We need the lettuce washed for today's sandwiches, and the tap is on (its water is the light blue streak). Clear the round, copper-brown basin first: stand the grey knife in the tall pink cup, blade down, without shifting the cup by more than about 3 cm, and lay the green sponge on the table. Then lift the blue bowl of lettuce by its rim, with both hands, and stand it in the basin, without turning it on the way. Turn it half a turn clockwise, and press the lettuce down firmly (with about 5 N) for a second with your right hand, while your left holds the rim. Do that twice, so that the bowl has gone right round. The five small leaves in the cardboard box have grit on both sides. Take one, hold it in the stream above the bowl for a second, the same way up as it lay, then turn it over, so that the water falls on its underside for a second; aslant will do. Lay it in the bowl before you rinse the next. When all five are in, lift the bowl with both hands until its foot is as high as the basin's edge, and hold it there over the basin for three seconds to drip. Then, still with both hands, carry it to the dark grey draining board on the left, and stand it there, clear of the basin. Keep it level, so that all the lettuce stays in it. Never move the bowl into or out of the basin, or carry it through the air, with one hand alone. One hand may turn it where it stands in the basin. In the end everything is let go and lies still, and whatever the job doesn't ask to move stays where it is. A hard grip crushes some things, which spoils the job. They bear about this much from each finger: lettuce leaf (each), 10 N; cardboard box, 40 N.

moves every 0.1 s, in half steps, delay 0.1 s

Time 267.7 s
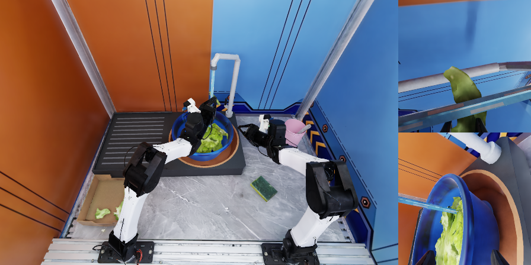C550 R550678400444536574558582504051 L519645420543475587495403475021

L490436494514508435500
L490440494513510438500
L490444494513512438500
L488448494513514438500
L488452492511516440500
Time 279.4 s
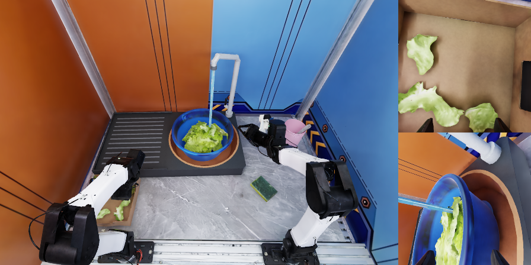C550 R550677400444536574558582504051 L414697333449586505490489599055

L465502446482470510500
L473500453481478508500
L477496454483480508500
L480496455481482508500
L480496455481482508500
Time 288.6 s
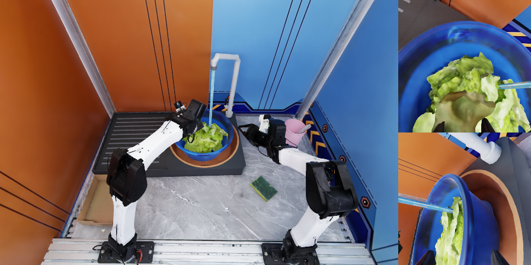C550 R550677400444536574558582504051 L491670402500573569588467534031

L592450563522526489500
L578460548516522490500
L575464543517522492500
L570462540517522492500
L568462540517520492500
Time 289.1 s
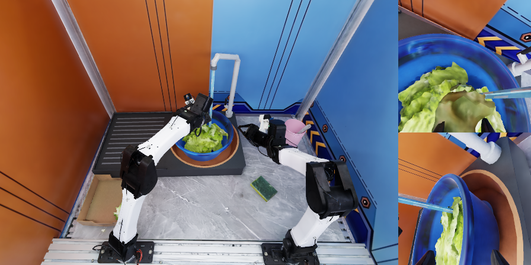C550 R550677400444536574558582504051 L501666411508567574591465523031

L566466536515520493500
L558470528513518493500
L550474522509516494500
L545476517508514492500
L544476515508514492500
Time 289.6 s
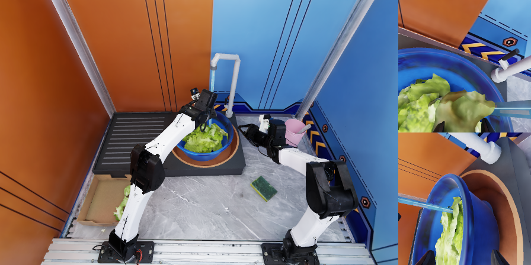C550 R550677400444536574558582504051 L508663418512563577592464515031

L541480511506514492500
L542478513506514492500
L541478511506514492500
L539482508506512492500
L533486503505512493500
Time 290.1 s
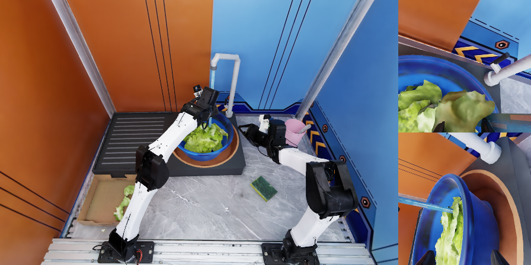C550 R550677400444536574558582504051 L511662420515561578592463512031

L531486501505510493500
L529484502506510492500
L530482504506510492500
L530482504506508492500
L528482504506508492500
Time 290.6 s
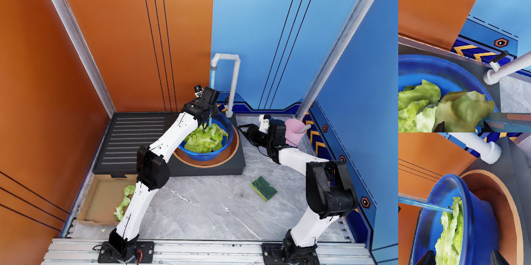C550 R550677400444536574558582504051 L512662420516561578593463510031

L519486504505506493500
L509492502503502495500
L503494503
L499496504
hold
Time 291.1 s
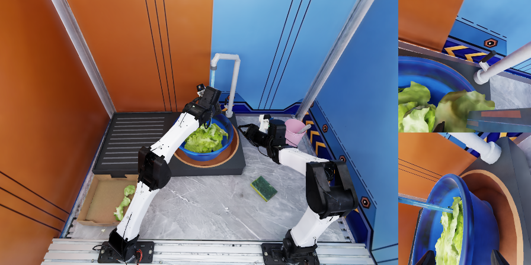C550 R550677400444536574558582504051 L515660421520559578592460506031

hold
hold
hold
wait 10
L498498498503498495500
L500492500508494488500
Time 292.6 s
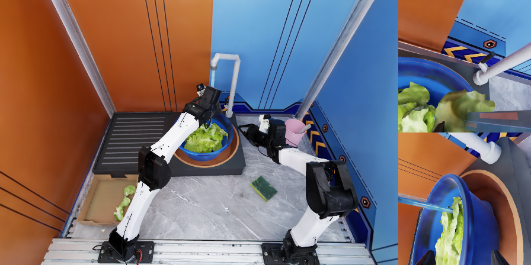C550 R550677400444536574558582504051 L516660421520558579591460506031

L500482498513490475500
L500440498524488462500
L502394500538486448500
L505366505546484440500
L508366506545484437500
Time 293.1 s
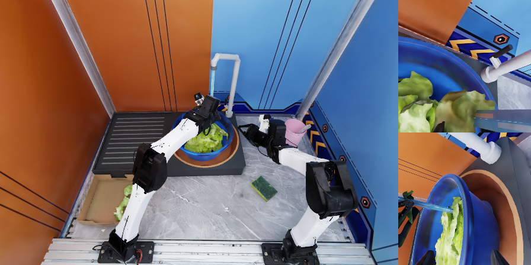C550 R550677400444536574558582504051 L514669420520556580586451513031

L507380505543486437500
L507396503539488438500
L504402499537488438500
L503396495537490438500
L500390492537492436500
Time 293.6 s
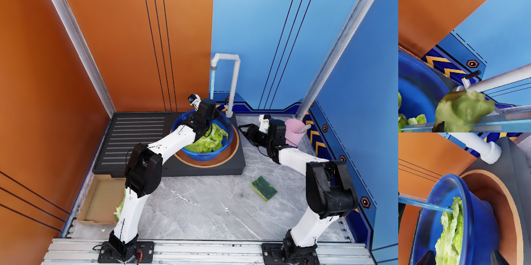C550 R550677400444536574558582504051 L516662422525535590567426510031

L498384490537494436500
L495382489539494436500
L495386487537496436500
L495392485537498436500
L494394483535500437500
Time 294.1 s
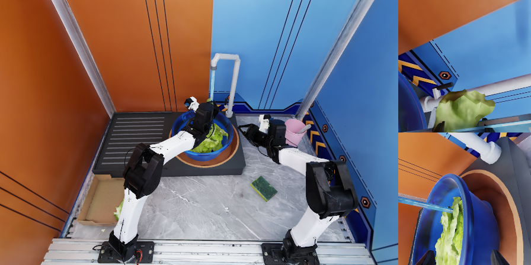C550 R550677400444536574558582504051 L516655423527513596540408501031

L494400483535500437500
L494408481533502439500
L496422480532504440500
L496438482530506442500
L497454486528508444500
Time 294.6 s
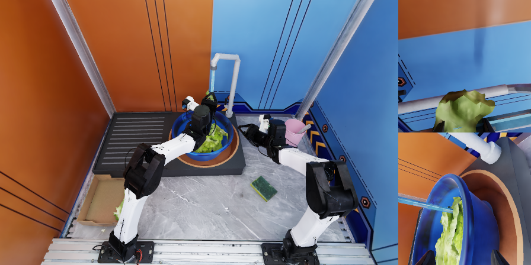C550 R550677400444536574558582504051 L515641423524486596506401484031

L499468488525510447500
L499470488525510447500
L499462486527512447500
L496450484529512446500
L496440482530514444500
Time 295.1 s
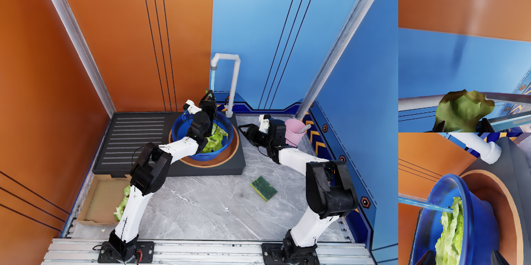C550 R550677400444536574558582504051 L515639423519468593476407472031

L496438480533516445500
L496442480533518445500
L496450480531518448500
L496458480525516457500
L498464480523516464500
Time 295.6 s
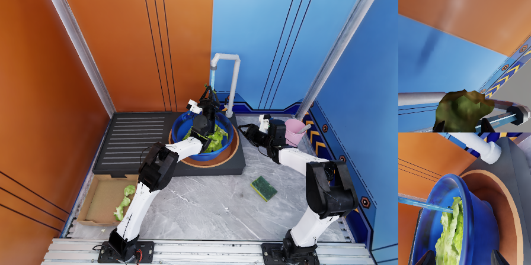C550 R550677400444536574558582504051 L514632423511448585447425461031

L498470482518512478500
L501476485513508487500
L503484487507506494500
L504488489505506497500
L506492490504506499500
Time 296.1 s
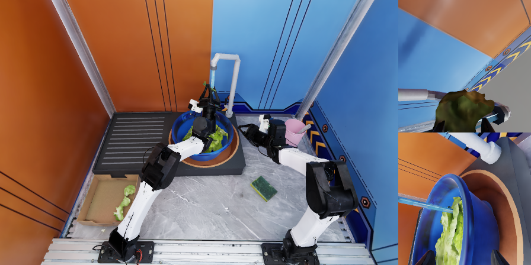C550 R550677400444536574558582504051 L513629422507442581437435458031

L506492490504506499500
L506492492504504501500
L506494492
L507496494
L505498497
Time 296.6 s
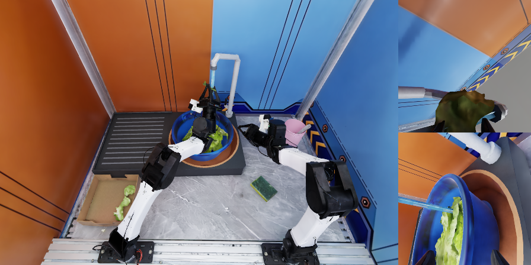C550 R550677400444536574558582504051 L513628421507440580435436458031

hold
hold
hold
hold
hold
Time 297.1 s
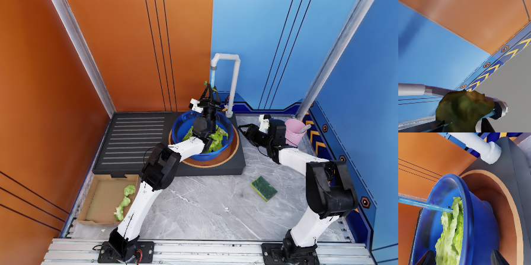C550 R550677400444536574558582504051 L514628421509440579435436458031

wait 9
L496504501495498505500
L494510499492496512500
L491516498486494522500
L484502493485492526500
L480488486485492532500
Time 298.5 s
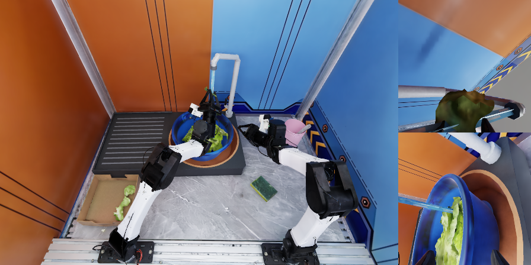C550 R550677400444536574558582504051 L515637421512448584443427463031

L478484486486492536500
L479494488483492541500
L476508495479490544500
L476522501476490546500
L474526502476490546500
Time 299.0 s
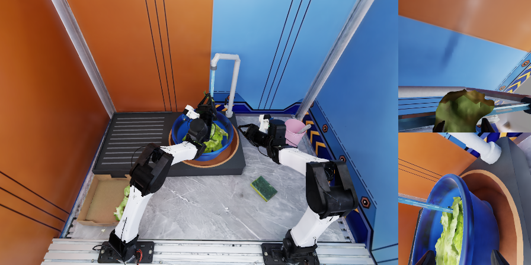C550 R550677400444536574558582504051 L512641418520464591464411473031

L474526502476492546500
L473526500474494547500
L473526500474494547500
L473528498474496549500
L473530498474496549500
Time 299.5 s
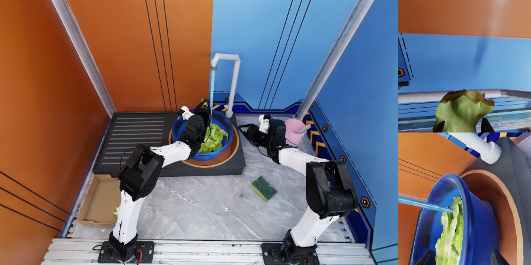C550 R550677400444536574558582504051 L509649418525487596493401488031

L472536496472498549500
L470538496472498549500
L468538495470500550500
L468538495470500550500
L468532495472502547500
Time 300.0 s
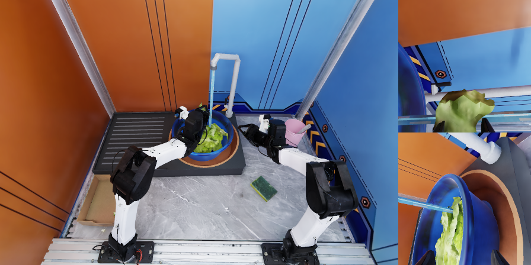C550 R550677400444536574558582504051 L506659417526513596523403507031

L469522497474502547500
L469510497475504545500
L467506497475506545500
L466510495473506545500
L464518496471506545500
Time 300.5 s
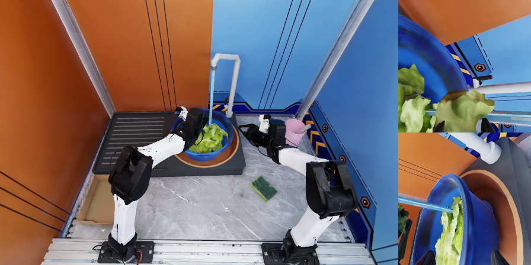C550 R550677400444536574558582504051 L503669415524539589550417523031

L466530495469508546500
L466546495465510547500
L464566496462510548500
L464580494458510548500
L461582490456512549500
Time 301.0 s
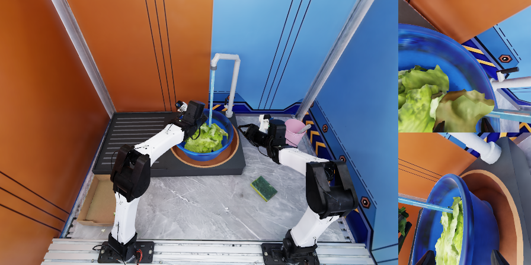C550 R550677400444536574558582504051 L500671415518558579570436531031

L463584490459512544500
L462586488460512542500
L467592489470508531500
L472594492481504523500
L476566495489500513500
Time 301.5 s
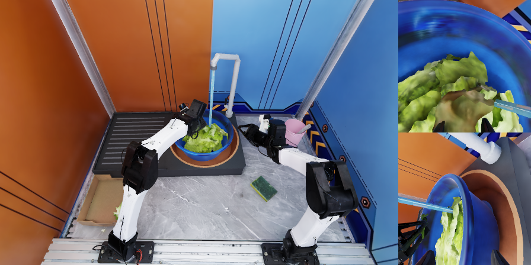C550 R550677400444536574558582504051 L497685413510577563585460535031

L482542502496498509500
L486518511501496504527
L487512513503496503527
L486512511501496504516
L484512510501494504500
